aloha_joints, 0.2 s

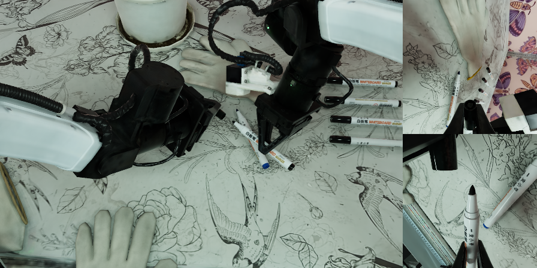R joints 28 115 84 -71 -25 -24, 253 -83 68, -38 29 -88, 67 -58 -47, 12. L joints -46 96 36 27 -3 -91, 307 10 77, 63 -57 -54, 41 -35 84, 13. Camera -108 -5 703, 51 4 -86, 7 -100 0
[-0.796, 1.668, 0.627, 0.472, -0.047, -1.588, 0.14, 0.491, 2.012, 1.468, -1.237, -0.443, -0.415, 0.13]

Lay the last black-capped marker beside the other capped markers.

[-0.800, 1.689, 0.649, 0.493, -0.049, -1.590, 0.00, 0.479, 1.982, 1.475, -1.271, -0.476, -0.436, 0.00]
